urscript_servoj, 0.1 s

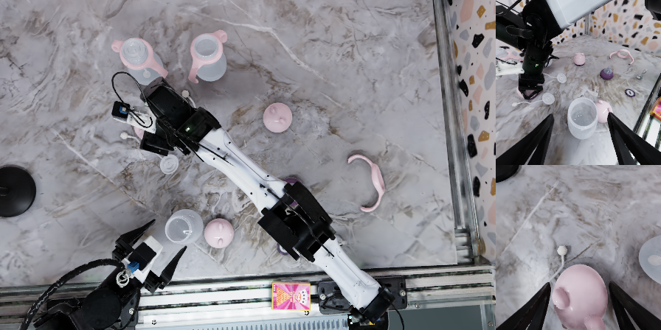R joints 43 147 124 -33 -20 -25, 416 160 37, 16 61 -78, 97 -26 -1, 80. L joints -58 30 18 -14 -13 -6, 167 107 163, 66 -62 -42, -69 -73 -1, 73. Camera 221 -45 943, 10 -2 -99, -6 -100 1
servoj([0.7517, 2.5676, 2.1643, -0.5700, -0.3563, -0.4381]) # right
rq_move(39) # right
servoj([-1.0208, 0.5232, 0.3182, -0.2424, -0.2335, -0.1104]) # left
rq_move(56) # left

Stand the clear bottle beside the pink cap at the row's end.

servoj([0.7502, 2.5314, 2.1536, -0.5833, -0.3569, -0.4396]) # right
rq_move(38) # right
servoj([-0.9986, 0.6239, 0.2663, -0.0468, -0.1948, -0.0817]) # left
rq_move(55) # left
